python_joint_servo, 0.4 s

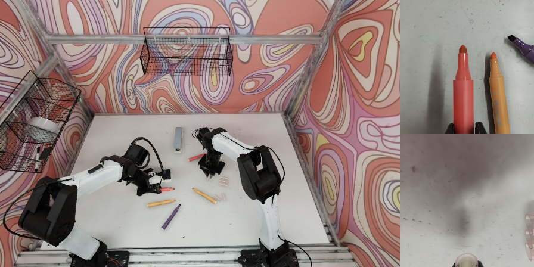R joints 28 123 94 -66 -8 57, 327 -100 34, -15 9 -99, -49 -87 -1, 14. L joints -22 92 53 -39 26 60, 254 117 55, 0 -49 -87, -100 -8 4, 14. Camera -120 -54 878, 63 -1 -77, -1 -100 0
right.servo_j([0.492, 2.145, 1.636, -1.153, -0.144, 0.998])
right.gripper.move(0.014)
left.servo_j([-0.388, 1.604, 0.929, -0.681, 0.462, 1.047])
left.gripper.move(0.014)

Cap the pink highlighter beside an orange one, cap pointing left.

right.servo_j([0.503, 1.721, 1.143, -0.513, -0.230, 1.312])
right.gripper.move(0.000)
left.servo_j([-0.394, 1.563, 1.058, -0.754, 0.546, 0.402])
left.gripper.move(0.000)
